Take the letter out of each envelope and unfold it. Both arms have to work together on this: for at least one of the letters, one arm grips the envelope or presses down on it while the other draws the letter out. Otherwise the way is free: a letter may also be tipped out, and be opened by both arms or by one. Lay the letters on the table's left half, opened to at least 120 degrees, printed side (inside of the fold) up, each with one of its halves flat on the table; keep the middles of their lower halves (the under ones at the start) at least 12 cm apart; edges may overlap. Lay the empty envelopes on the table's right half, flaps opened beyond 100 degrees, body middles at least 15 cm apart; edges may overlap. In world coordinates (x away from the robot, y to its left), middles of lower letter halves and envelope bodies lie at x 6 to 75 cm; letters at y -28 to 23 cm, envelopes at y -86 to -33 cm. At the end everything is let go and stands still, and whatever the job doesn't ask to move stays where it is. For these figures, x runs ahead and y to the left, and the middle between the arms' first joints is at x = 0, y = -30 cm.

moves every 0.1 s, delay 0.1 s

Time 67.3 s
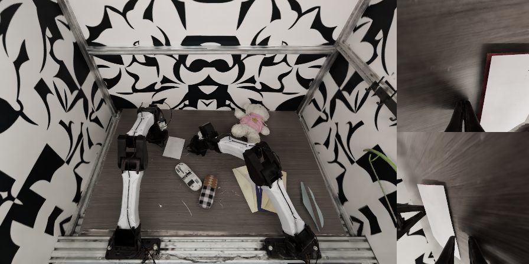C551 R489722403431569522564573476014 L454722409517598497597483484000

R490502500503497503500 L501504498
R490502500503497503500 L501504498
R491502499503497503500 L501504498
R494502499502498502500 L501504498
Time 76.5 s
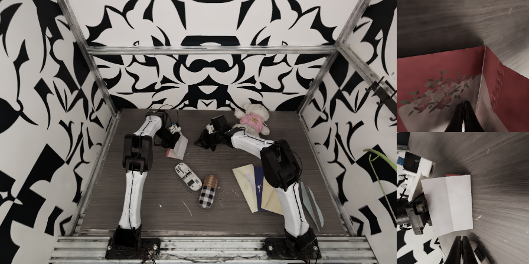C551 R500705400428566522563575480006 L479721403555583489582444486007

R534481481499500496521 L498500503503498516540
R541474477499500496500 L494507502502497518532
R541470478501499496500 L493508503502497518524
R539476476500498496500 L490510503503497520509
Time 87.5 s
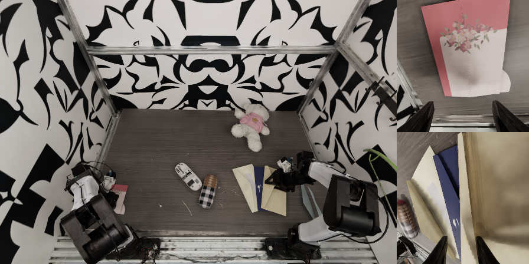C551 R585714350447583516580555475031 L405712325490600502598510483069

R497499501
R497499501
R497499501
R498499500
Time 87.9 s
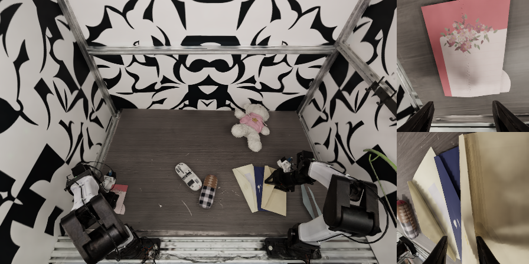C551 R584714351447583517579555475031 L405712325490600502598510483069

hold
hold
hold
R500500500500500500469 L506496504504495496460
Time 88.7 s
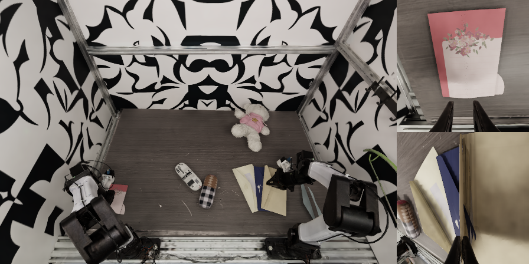C551 R584714351446583517579556475000 L406711327495600507599506491012

R503481498500504501500 L531486517513481480500
R506466498501506503500 L532486518513482480500
R509455499502507504500 L532486519512482481500
R510456501501507505500 L528488517510485483500
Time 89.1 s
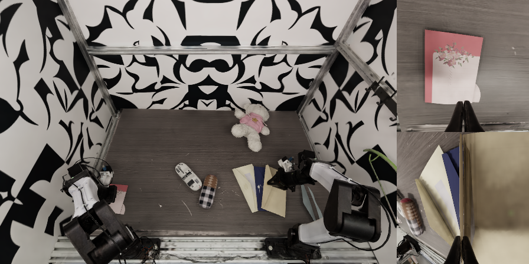C551 R584709350446582519578557474000 L412707331507598520599491508000

R511457499501506507500 L529489516509486484500
R511457496500506509500 L531490516508487484500
R513454495502505510500 L532491516508488484500
R503450497504499511500 L537491518509486482500
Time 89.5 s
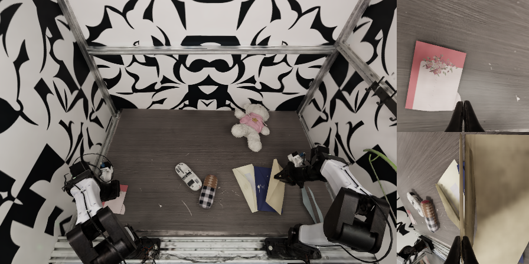C551 R589697351443578525571562468001 L418703336514594531596480518000

R491449498504493513500 L540490522510483480500
R476455500503488512500 L540489523511483480500
R467462502502487512500 L536489523510483481500
R461469503501486511500 L530491522509484483500
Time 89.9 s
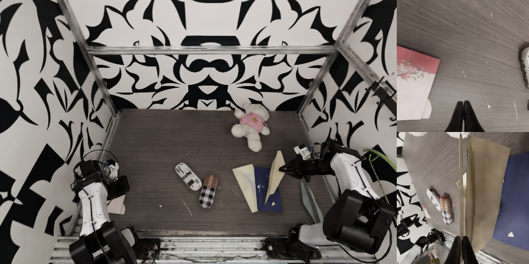C551 R587683353435571527566570475001 L429700341522588542589464527000

R459474507501487510500 L529492522509485483500
R460477511501488510500 L528493522509485484500
R461480513501490510500 L527492521509485484500
R462486517501494510500 L527492523510485484500
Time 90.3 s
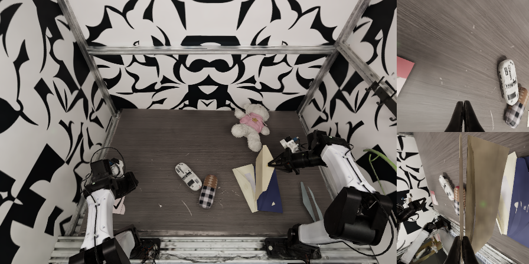C551 R574676355425565516563576486001 L437698346527581552580451535000

R462489522502497510500 L526492524511484483500
R468491523503500508500 L522494522509485485500
R470493529503502508500 L518494522509485486500
R469495533503503508500 L516494523510484487500
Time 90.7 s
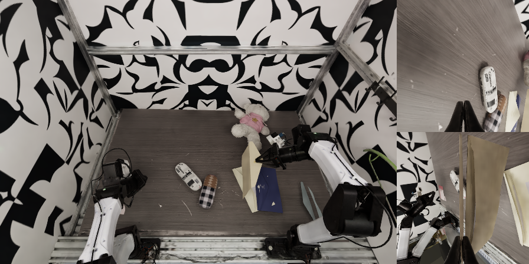C551 R562674359420559511558581490001 L446696350531573561568438539000

R470497533502502508500 L515495522510484488500
R469497535503502508500 L515494522510484488500
R468496537503503509500 L514492523511483488500
R468494538504502509500 L513492523512484488500
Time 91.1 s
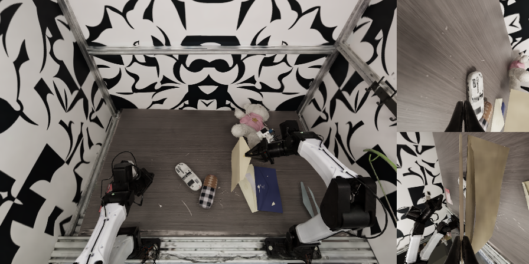C551 R552676366416553511552584489001 L453697354532565569556429542000

R466493539505502509500 L513492522512483488500
R466492541505502508500 L512491523513483487500
R466488542507502508500 L512491523513483487500
R465486543507502509500 L511491522513482487500
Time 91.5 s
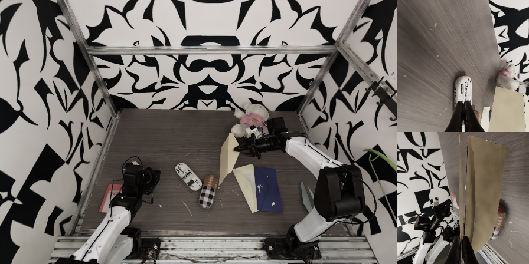C551 R541678374413548511547587487001 L459698357530557577544421542000

R464486542507502509500 L511489522514482487500
R464488539507502509500 L511488522514482487500
R462487537507502509500 L510488522515482486500
R461487535508502509500 L510487521515481485500
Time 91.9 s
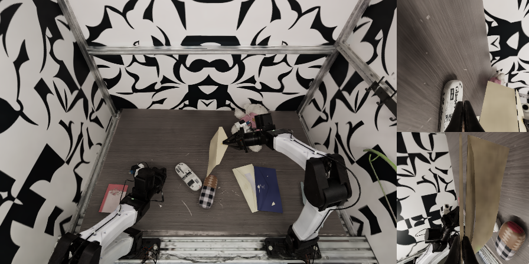C551 R530679383410542511541591488001 L465699361524549584531414541000

R463486533508502508500 L509486519515482486500
R462486533508502506500 L509485519516482485500
R461487533508502505500 L509485518517482484500
R464488531507502504500 L508487516516483485500
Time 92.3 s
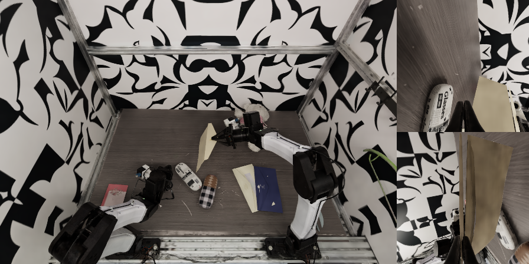C551 R517678389407536510535593489001 L470701366517541590518409538000

R463491529507502503500 L503483512514487487500
R462493529506502503500 L499479509512490490500
R463493528506502502500 L498480507509494492500
R461493527506502503500 L499487504506496495500
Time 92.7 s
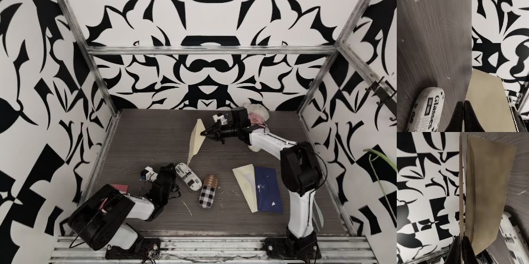C551 R505678395406533508533594491001 L471700368511532594507405531000

R460494526506502503500 L500491503504498496500
R462495525505502503500 L501492502504498497500
R460495523505502502500 L501494502503499498500
R460495522505503502500 L501497501
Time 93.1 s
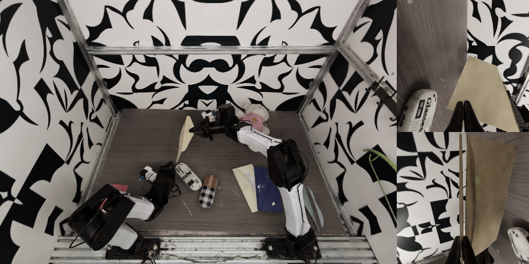C551 R492678400405531506531595493001 L471698369509528596503404528000

R462496521504503502500
R474498517503503501500 L501502500
R480501515502503500500 L501502499
R483501515502504500500 L501502499
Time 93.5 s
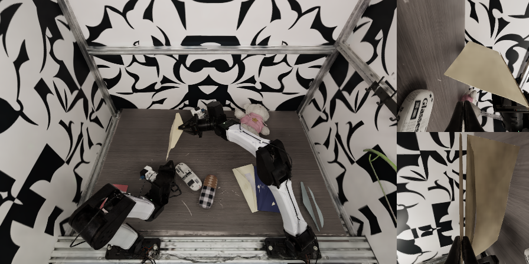C551 R480677403404529505529596495001 L471697369509526596502404526000

R482500515503503501500
R483500512503503501500
R485501511502503500500
R488501511502503500500
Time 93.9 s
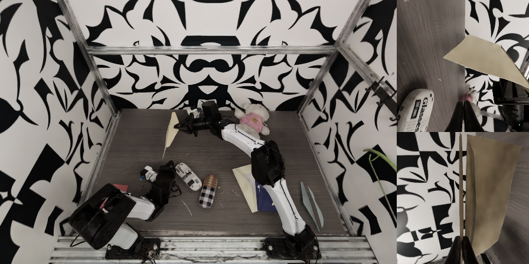C551 R475678404404529505528596495001 L471697369509527596503404526000

R489499512503503501500
R490500511503503501500
R490501511503503500500
R491501510503503500500
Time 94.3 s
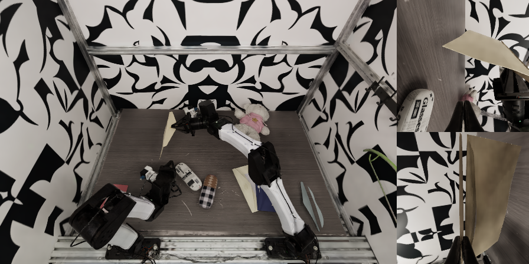C551 R472678405404528505528596495001 L471697369509527596503404526000

R494500509503503500500
R497500509503503500500
R498500509503503500500
R498499510503503501500
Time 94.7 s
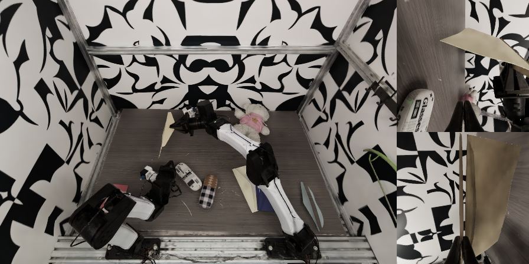C551 R470678405404529504529596495001 L471697369509527596503404526000

R498499510503503501500
R499500508503503501500
R499499506503502501500
R500497504502501501500
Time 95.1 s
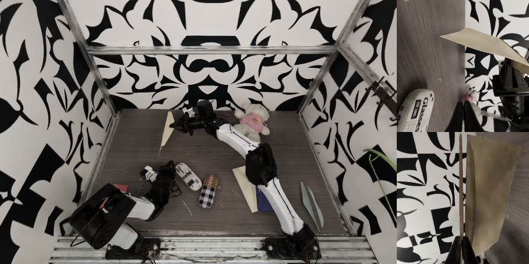C551 R470679407405529507529596495001 L471697369509527596503404526000

R500497502
R500498501
R500498501
hold
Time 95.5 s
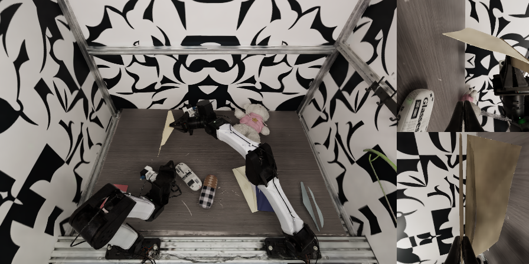C551 R470678408404528508528596496001 L471697369509527596503404526000

hold
hold
hold
L501500515
L503500530
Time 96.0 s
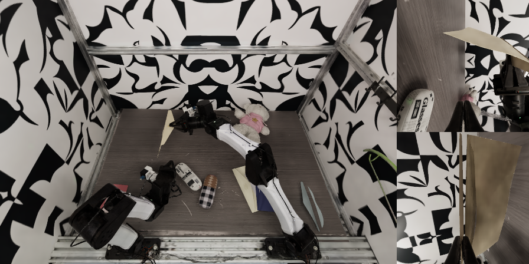C551 R470678408404528508528596497001 L471697369509527596503404527000

L506496543
L507490538502501498500
L507489532503502498500
R501500499 L505493527502503499500
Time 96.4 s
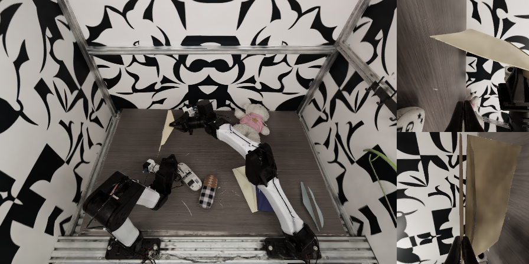C551 R470678408404528508528596497001 L472698379507528596502404528000

R515496498500500501500 L494501521500502500500
R529493497 L485503514499502500500
R539497494 L481504508
R544487497504500504500 L482505506499503500500
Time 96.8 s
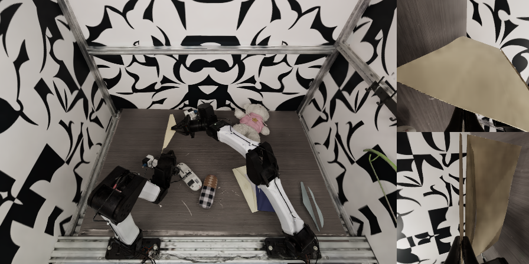C551 R473685406405531506530595492001 L469700385507530595502405530000

R539485498508499507500 L484507503498503500500
R530493495510498507500 L485506502499503500500
R519506494509497506500 L487505502499503500500
R513515493508497505500 L488505502499503500500
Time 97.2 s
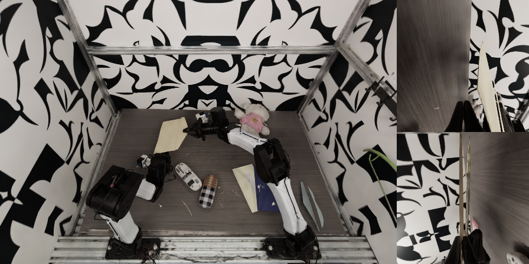C551 R486690407405529508528595490001 L463702386507533594502406533000

R507517494508497505500 L489504503500503500500
R504524496507498505500 L489504502
R499535498505498504500 L489504502500503500500
R496546498503499502500 L489502502
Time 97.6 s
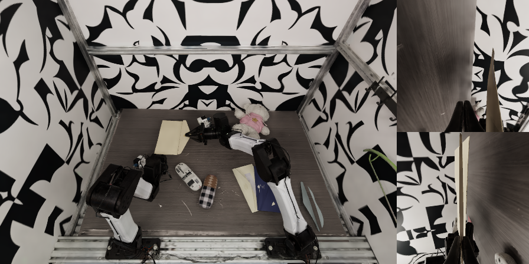C551 R488696406403525508524597496001 L458705386507536593502407535000

R491547498 L490499503501503500500
R487541497 L491500503
R489522498 L495499502
R490504498503499502500 L499498502
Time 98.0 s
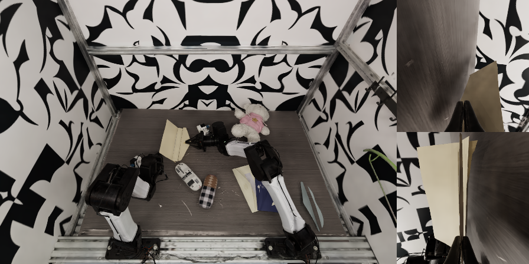C551 R487713406403525508524597494001 L454707387507537593503407537000

R493491499503499502500 L501496502
R494490499503500502500 L502493503503502500500
R495494498 L501494503
R496497497 L501494503
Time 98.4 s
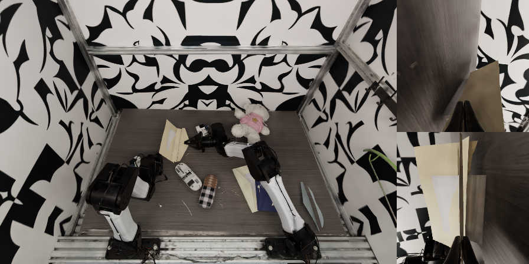C551 R486713407403523508523597496001 L454708387508537592503407537000

R497498497 L500494502
R498498498 L499495502
R496497498 L497493502
R494494498 L495491502
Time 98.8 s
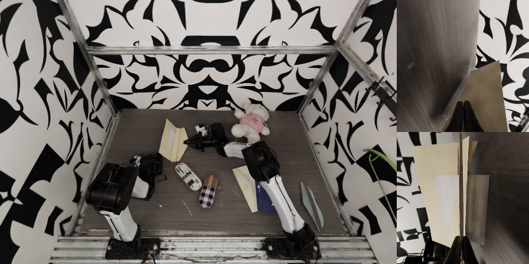C551 R485712407403523509522597497001 L454707387508537593504407537000

R490489499 L492487502
R487484499 L490482502
R483479500 L487478502
R482478500 L486477503
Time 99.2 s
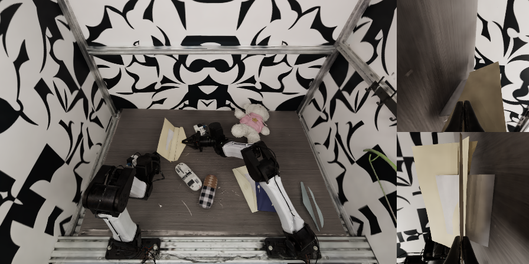C551 R482710407403522509522598498001 L450705387508536593503407536000

R481477501 L484477503
R480476501 L484476504
R486484500 L491483503
R494494500497500498500 L498492501498502499500
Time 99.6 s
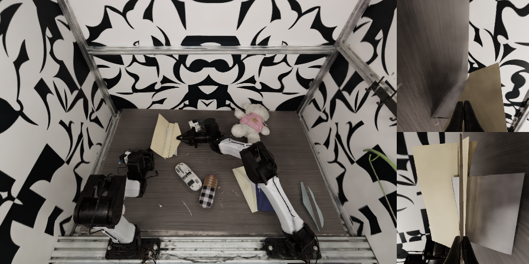C551 R475702407403521509521598500001 L444698388506534594503406534000

R500503499496500497500 L504499500497503499500
R501504500497500498500 L505499501498502499500
L503496502
L502494502
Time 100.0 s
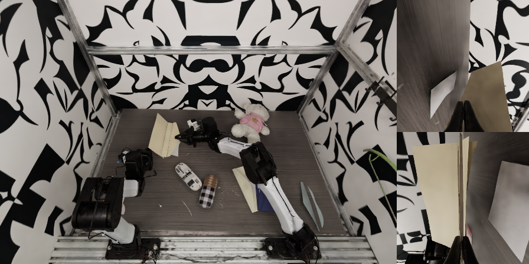C551 R474702407403522509522598498001 L443698388508536593503407536000

L502494502
L502494502
L501495502
L500496502
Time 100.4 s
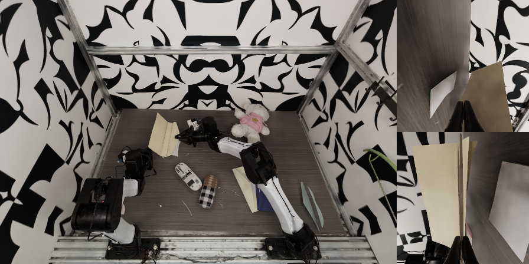C551 R474701407403522509522597498001 L443697388508537593503407537000

L501496501
L501496501
L500496501
L500497501
L500497501
L500497501
L500497501
L500497501
L500497501
L501497501
L501497501
L500498501
L500498501
L500498501
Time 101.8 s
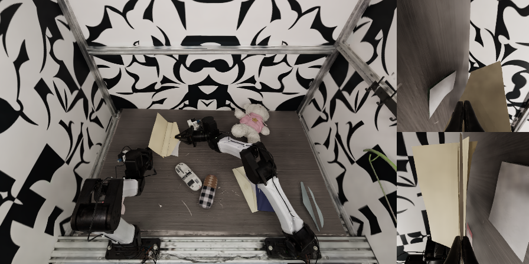C551 R474701407403522509522597497000 L443697388508536593503407536000

hold
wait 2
R504487498 L499495489
R508472498500500499500 L498491477
R511460497 L498489467
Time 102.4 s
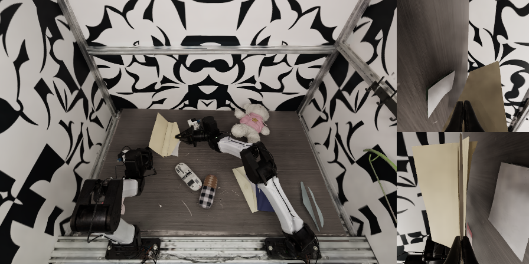C551 R475701408403523509522597497000 L443695387508534594503406534000

R516448496500500498500 L498499462496500500500
R521441496 L497513461491500500500
R523446498502500499500 L495527465487499501500
R532452500 L495538473484499501500
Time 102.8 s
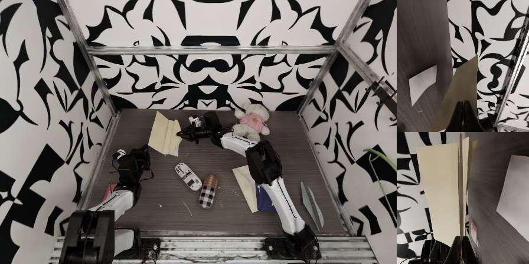C551 R478692405404526506525597495001 L444681379510522597502402522000

R539459501502501498500 L496543482484499501500
R543463499501501497500 L496543486484499501500
R545467493502502497500 L497542491483503504500
R546470486503503497500 L497542496482507508500
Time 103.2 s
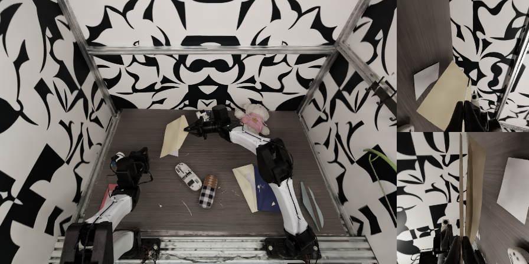C551 R488684406404529507528596494001 L444682377511524596502403524000

R544475483503503497500 L498540499481509510500
R542476483503503498500 L501535502482512511500
R543477484504503498500 L503533502483514512500
R542479483503503497500 L502535501482514512500
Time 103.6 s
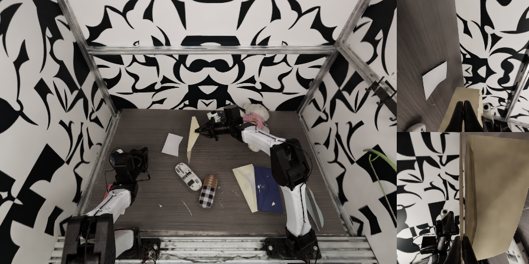C551 R502681400406534509533594492001 L443684380517532593512406531000

R542479482504504497500 L503538499481514512500
R542479480504504497500 L503537498481515512500
R540482480504504497500 L503537497481514511500
R540483479503503497500 L502538497481514511500
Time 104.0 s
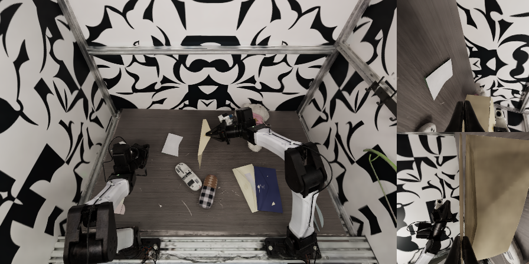C551 R514679394408538512537593490001 L444685384525541588526410534000

R540485476503502496500 L503539496481514511500
R539488473502501496500 L503539495481514511500
R537488469502500496500 L502538494481514511500
R535489466502499496500 L502537494481514511500
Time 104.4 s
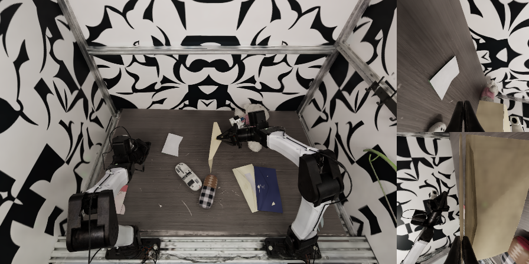C551 R526677388410542515541591490001 L446687388531550581540416536000

R535491463501499496500 L501537493481514511500
R525491472 L501536489483510508500
R525492471501499498500 L501537488482511508500
R527494469501499497500 L501537488481511508500
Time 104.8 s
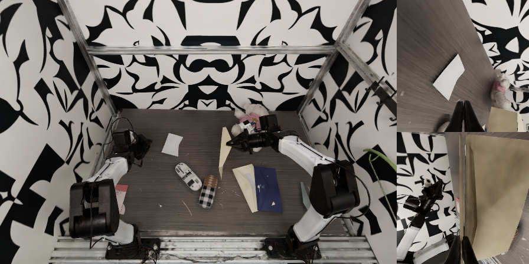C551 R535676379412546514545589491001 L446689392535557574552422535000

R534494464500500497500 L501536492481513509500
R538492465500500496500 L502536492481514510500
R539493466500499496500 L503538491480516511500
R535496469500499496500 L504538488480515510500
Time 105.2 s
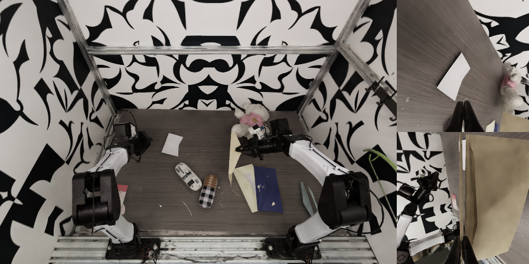C551 R545675371414549515548587491001 L446690396537565567563430533000

R537499473498499495500 L504538487479516511500
R540499478498499494500 L505538486478516511500
R537497484498500494500 L505537485479515511500
R538494489500501492500 L504538483479514511500
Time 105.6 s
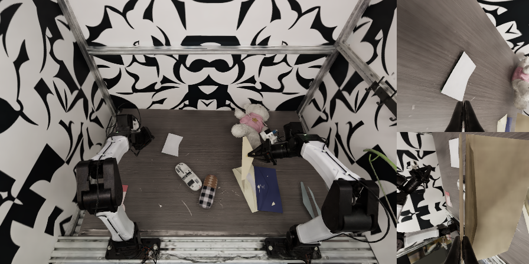C551 R558676365417554516553584489001 L447692401539572557574439528000

R540497491499501490500 L502539481478514511500
R545501493498503488500 L501538483478514512500
R548503493497503488500 L501538483479514512500
R547503492497503488500 L501538481478514512500
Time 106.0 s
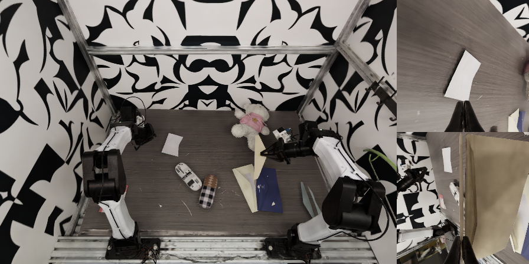C551 R571674366423560519559580489001 L449694405538579547582448522000

R547502491496503488500 L501538480478514512500
R535501491497501490500 L499536478479511510500
R534502491496501490500 L499535476479511510500
R537502491496502490500 L499535477478512511500
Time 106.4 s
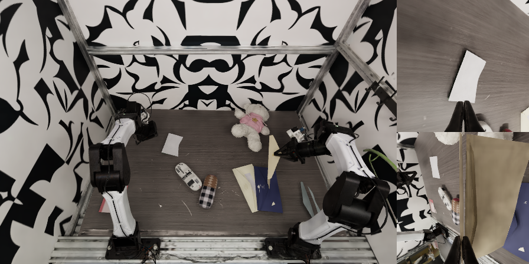C551 R585675366430568522567573486001 L450696408535585538589456514000

R545502493496504489500 L500535480478514512500
R534501492496503491500 L500534477479511510500
R533501492496503490500 L499535474478512511500
R536502492496503489500 L498535475477513512500
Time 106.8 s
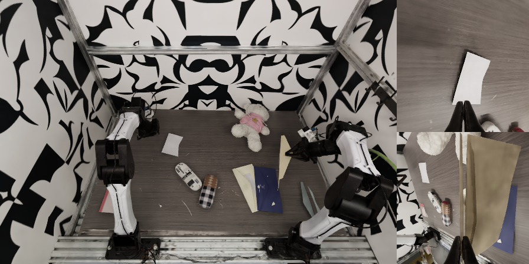C551 R597675366438575524573566483001 L451698411532590531593465507000

R537501494496504489500 L498534479478513512500
R541502494496504486500 L499536479476516514500
R539503494495502484500 L498537477473518516500
R538504498495497481500 L497535473475514513500
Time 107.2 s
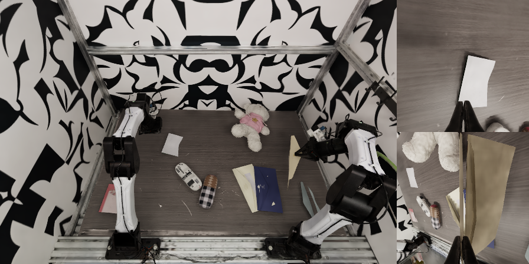C551 R608676367448581525579557480001 L453700416526594524597474497000

R538505501495492479500 L495533464476509510500
R535507505494489477500 L492530455477505507500
R533508506494488476500 L492525463480503505500
R530509509494487476500 L493524468483502504500
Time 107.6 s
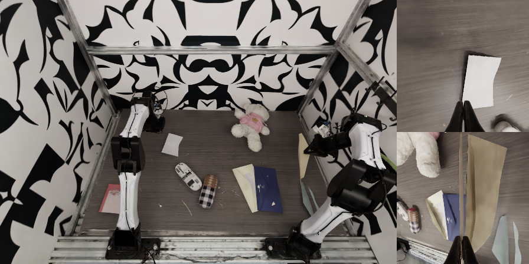C551 R620677371464591521591540486001 L454702417521597516598481490000

R527509511494487476500 L494524470483502504500
R526508515494487476500 L495523473485502503500
R526508516495487475500 L496519476487501502500
R527506520495488474500 L498511482491500501500
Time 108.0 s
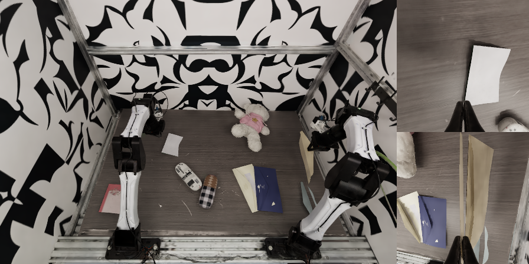C551 R627681377482597514598518499001 L452707413518598508598483490000

R527504522495490473500 L499503488494500500500
R529502529496491472500 L500500494
R529502533496493471500 L500499497
R527502531496494471500 L500498501
